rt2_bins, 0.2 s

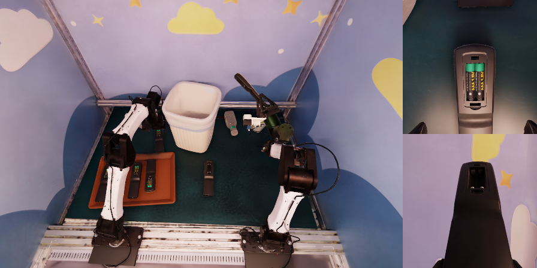R 514 -288 333, 79 41 46, -51 3 86, 48. L 527 232 91, 23 5 -97, 18 -98 -1, 75. Camera -123 -55 895, 61 3 -79, 4 -100 -1

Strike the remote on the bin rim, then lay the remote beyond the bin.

0 116 118 115 148 149 124 245 128 128 129 128 128 127 49
